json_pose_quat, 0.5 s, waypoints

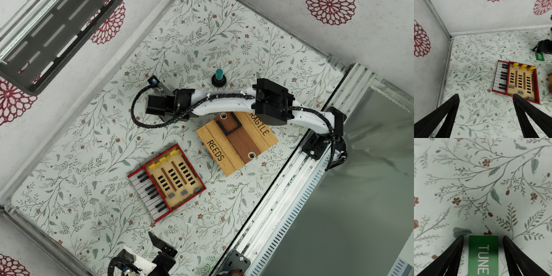R 519 -62 14, 48 -14 -87, -27 -96 0, 63. L 270 330 227, 76 -7 -64, -10 -100 -1, 89. Camera 219 106 985, 11 -15 -98, -81 -59 0
{"right": {"position": [0.519, -0.062, 0.014], "rotation": [0.037, 0.957, -0.131, 0.257], "gripper": 0.063}, "left": {"position": [0.270, 0.330, 0.227], "rotation": [0.018, 0.905, -0.045, 0.422], "gripper": 0.089}}

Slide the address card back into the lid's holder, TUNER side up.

{"right": {"position": [0.517, -0.061, 0.015], "rotation": [0.032, 0.959, -0.128, 0.252], "gripper": 0.044}, "left": {"rotation": [0.018, 0.905, -0.046, 0.422]}}
